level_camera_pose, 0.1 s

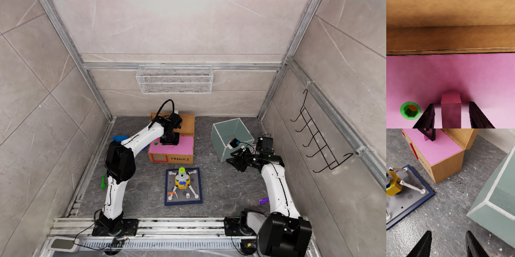R 194 702 403, -60 64 48, 62 0 79, 41. L -120 783 548, 2 97 26, 100 -1 -4, 41. Camera 905, 1 76 65, 100 -1 0
R549675351440564548562500579041 L470696387502597526600499496041

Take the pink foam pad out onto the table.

R549675351440564548562500579040 L470695387502597526600500495040
